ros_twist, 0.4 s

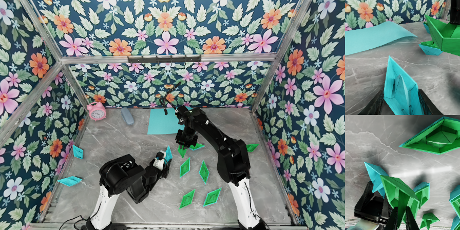R 369 -44 117, -9 22 -97, -28 -94 -18, 10. L 345 46 34, 86 -43 -27, -44 -90 1, 49. Camera -85 -24 910, 65 4 -76, 2 -100 -3

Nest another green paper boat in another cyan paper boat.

right_twist: {linear: {x: 0.000, y: 0.002, z: 0.000}, angular: {x: 0.01, y: 0.01, z: 0.00}}
right_gripper: {position: 0.009}
left_twist: {linear: {x: 0.000, y: 0.001, z: 0.000}, angular: {x: 0.00, y: 0.00, z: 0.00}}
left_gripper: {position: 0.048}
